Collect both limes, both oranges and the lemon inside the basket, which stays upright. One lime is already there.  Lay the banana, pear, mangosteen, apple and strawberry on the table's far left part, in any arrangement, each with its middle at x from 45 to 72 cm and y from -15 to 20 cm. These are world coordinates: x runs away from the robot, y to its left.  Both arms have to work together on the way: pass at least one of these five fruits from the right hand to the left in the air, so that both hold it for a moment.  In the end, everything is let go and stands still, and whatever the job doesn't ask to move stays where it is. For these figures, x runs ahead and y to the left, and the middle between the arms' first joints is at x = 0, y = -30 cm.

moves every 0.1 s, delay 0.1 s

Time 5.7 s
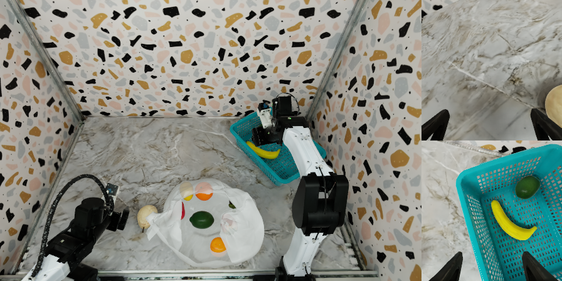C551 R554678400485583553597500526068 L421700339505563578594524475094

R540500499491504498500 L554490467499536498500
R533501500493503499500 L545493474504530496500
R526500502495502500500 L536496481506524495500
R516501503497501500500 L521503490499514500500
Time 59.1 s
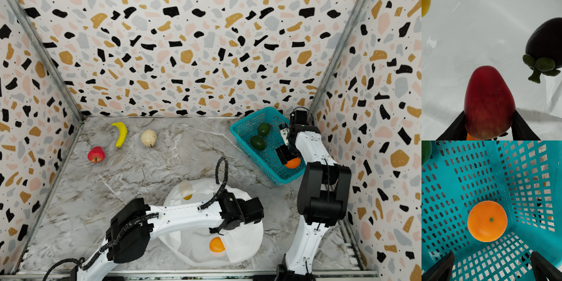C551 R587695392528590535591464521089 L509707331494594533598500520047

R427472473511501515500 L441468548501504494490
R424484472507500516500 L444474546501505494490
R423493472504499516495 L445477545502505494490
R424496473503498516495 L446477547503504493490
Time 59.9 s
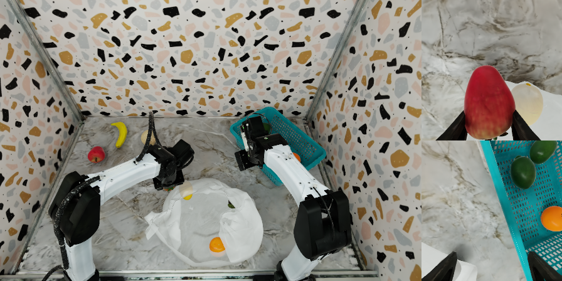C551 R539686377504589545595483525083 L461702365489595528595502532047

R427512472494498513500 L445479552510503495490
R427514473492498512500 L445479552511503496490
R426516476491499511494 L445480554512504497490
R425514478491499511494 L445482557512504498490
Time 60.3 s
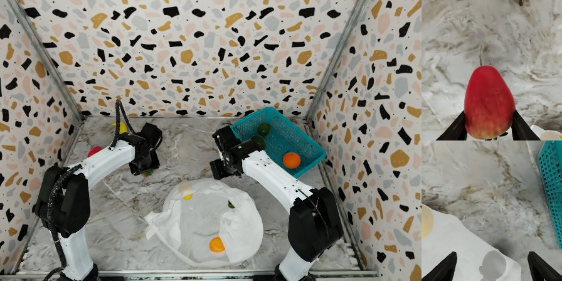C551 R515689368493592539595494531081 L438702379487595530592500538047

R428512480493500510500 L450485557512504499490
R433511481493499509500 L453487556512504499490
R445511485494499507500 L463489546511504499490
R455511488495499505500 L471488540510504499490
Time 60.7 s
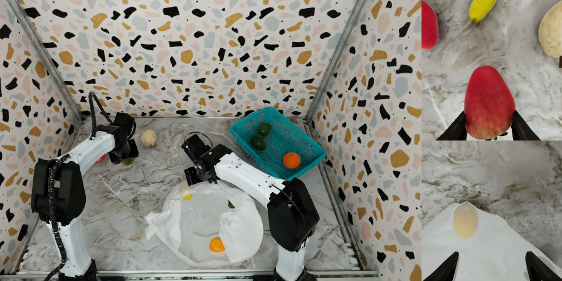C551 R492694362485594532594503535077 L416704393485594532590500543047

R471509492497499503500 L485488530509503499490
R480508496498498502500 L495489523507502498490
R489504498498498502500 L504486517507503498490
R492501500 L508483515508503498490
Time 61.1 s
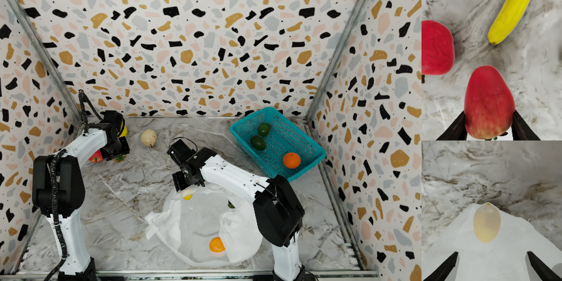C551 R484698359484594529593505536077 L407707398483594531590501545047

R494500499 L509480514508504498490
R495500498 L509479514508504498490
R495500498 L508479514508503498490
R495500498 L509479514508503498490
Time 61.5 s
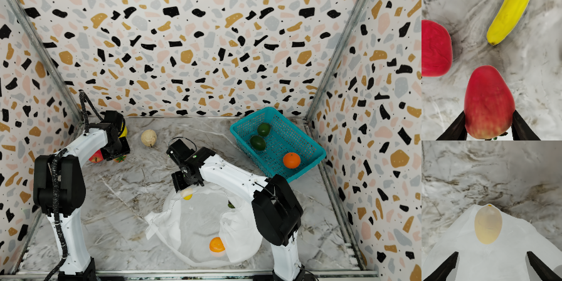C551 R483698360484594529593505536077 L407708399484594531590501544047

R496500499 L507482512508503499490
R497500499 L505485509506502499490
R497500500 L504487505505502499490
R498500501 L504488503504501499490
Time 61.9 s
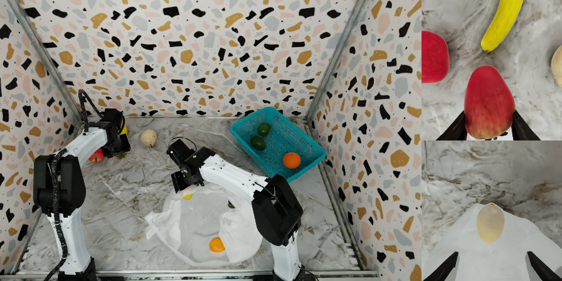C551 R483698359482595528593507536077 L408706401485593535590498543047

R498500501 L503489502503501500490
R498499501 L502491501
L500495500
hold
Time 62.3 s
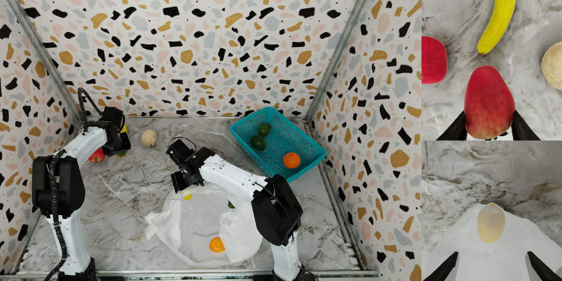C551 R482698359482595527593507536077 L409703402486592538591496541047

hold
L498501499
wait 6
R500506500500499498500 L499503499
R499510499499499497500 L499506499
R498523499497499495500 L499513499497499500490
R497532500495499494500 L499521499495499500490
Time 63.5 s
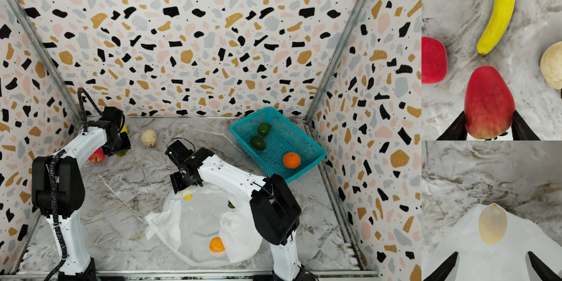C551 R481700359483595527593507537077 L409703402487591538591496541047

R498538503495499493500 L499529499493500501490
R499538505495500493500 L500537498492500501490
R500531505496500494500 L500540498491500501490
R500524506497500495500 L499539498491499501490
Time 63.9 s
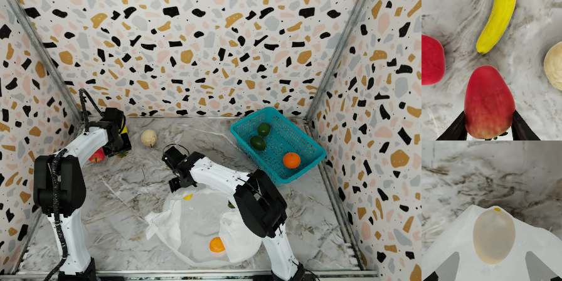C551 R480712359489597520593502537077 L409706402486592536591497541047

R502515505498500497500 L499531499493499501490
R503510504 L499525499495499500490
R505505502499500498488 L499520499496499500490
R504503501499500498488 L499518499496499500490
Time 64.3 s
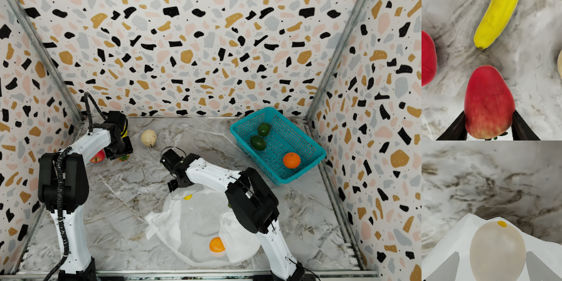C551 R479717360491598518593501537074 L409711402486594532591499541047

R505502500499500498494 L500518499496500500490
R506502499 L500518499496500500490
R507502499 L500518499496500500490
R507502499 L500518499496500500490
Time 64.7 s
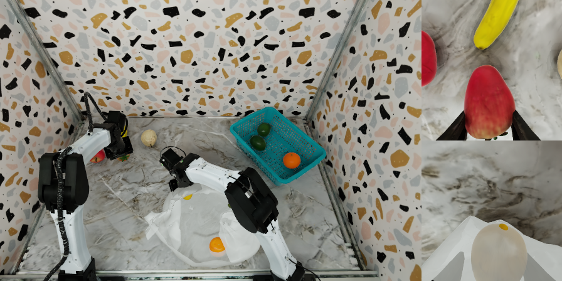C551 R478717361491598519593501537066 L410711402486594532591499541047

R506500498499500498470 L500516498496500500530
R505498498500500499470 L500510499498500500530
R504498498500500499484 L500503500500500500519
R504498499500500499493
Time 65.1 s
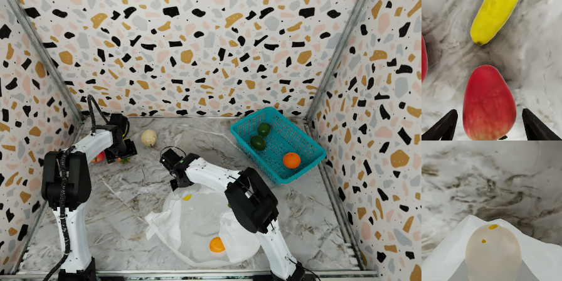C551 R479717361491598518593501538043 L410716402486595529591501541075

R504498499500500499493
R504498499500501499493
R504498499
R504498499
R504498499
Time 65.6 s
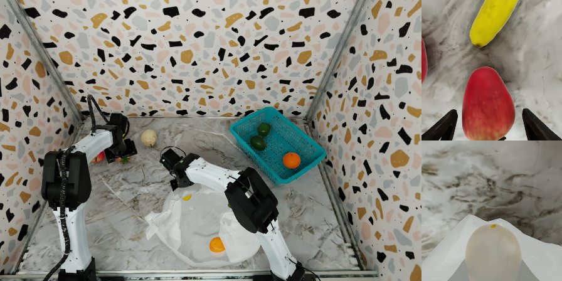C551 R479717361492598518593501538043 L410715402486594530591500541075

R503498499
R503498500
R502498500
R502498500
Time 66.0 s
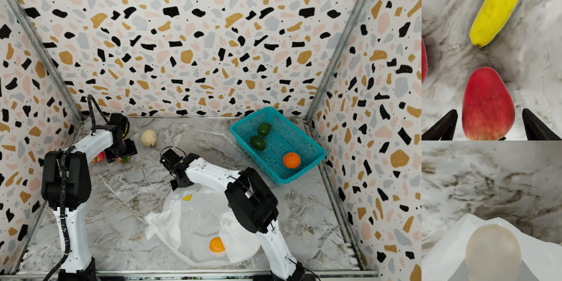C551 R479717360493598518593500538043 L410716402486594530591500541075

R501498499
R501498500
R500497500
R500497500
R500497500 L500498500
R500497501 L500498500
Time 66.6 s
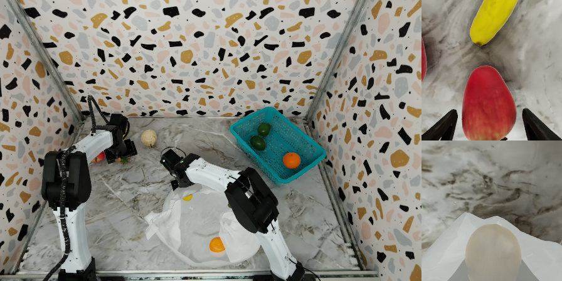C551 R480718360493598518593500537043 L410716402486595529591501541075

R499498501
R499498501 L500498500
L500498500
L500498500
L500498500
L500498500
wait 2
R499493499501499501490 L500491499501500500500
R500488498502499502490 L501484498503500500500
R501471494504499504490 L509467493506501499500
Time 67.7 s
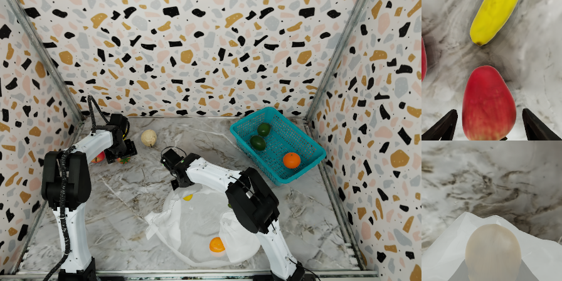C551 R480716360492598518593500537043 L410715402486595529591501541075

R503459489505499506490 L517453488509503499500
R518451491504505507490 L541453479509507497500
R533449495503511506490 L563460472507511495500
R550461502499518504490 L578477466504514494500
